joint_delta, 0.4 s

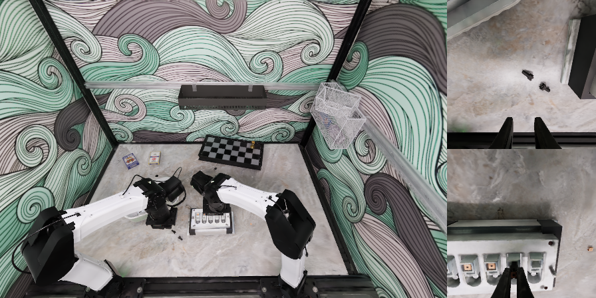R joints 49 105 79 -57 8 47, 257 -46 92, 19 0 -98, 3 -100 1, 7. L joints -38 87 61 -65 0 -39, 193 146 96, -1 0 -100, 0 -100 0, 23. Camera -123 -65 854, 69 -1 -72, 0 -100 1

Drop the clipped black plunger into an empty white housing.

R500503492511502502493
